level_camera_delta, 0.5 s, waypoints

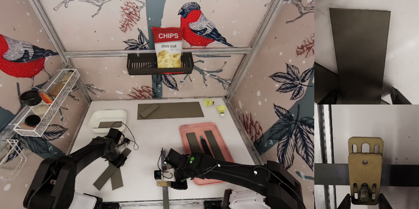R 68 752 171, -31 95 -8, -2 8 100, 33. L -232 794 293, 3 100 7, 84 1 -54, 65. Camera 811, -1 73 68, 100 1 0

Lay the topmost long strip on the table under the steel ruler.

R500500501500500500485 L500503507502500498501
